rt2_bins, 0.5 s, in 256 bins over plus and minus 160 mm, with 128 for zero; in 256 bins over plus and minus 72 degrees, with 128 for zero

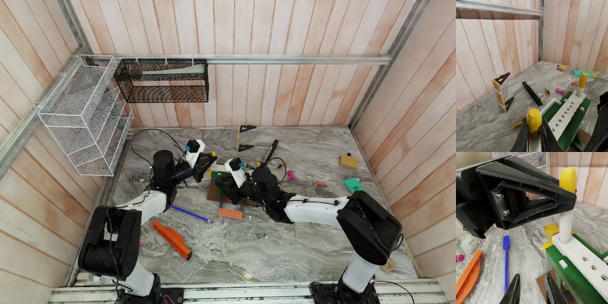R 334 83 161, 50 82 -28, 81 -56 -20, 27. L 400 111 215, 55 -83 -8, -83 -55 -1, 13. Camera -123 71 887, 63 -2 -78, -2 -100 0

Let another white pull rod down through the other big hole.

0 128 128 128 128 128 128 182 128 128 118 128 130 128 255
